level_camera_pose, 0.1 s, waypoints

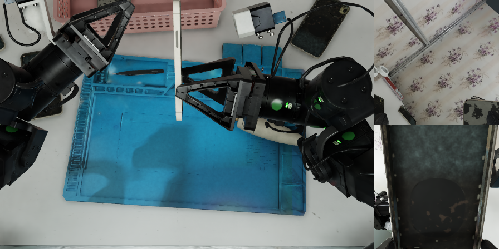R 1 546 241, -99 -10 13, 1 78 63, 70. L -86 535 343, 75 -23 62, 22 -79 -56, 86. Camera 859, 0 95 32, 100 0 0
R500636310401490513501578563070 L478634336575477562522421444086

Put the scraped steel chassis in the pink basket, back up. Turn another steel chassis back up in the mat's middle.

R500636310401490513501578563029 L482629329578469555513423437087
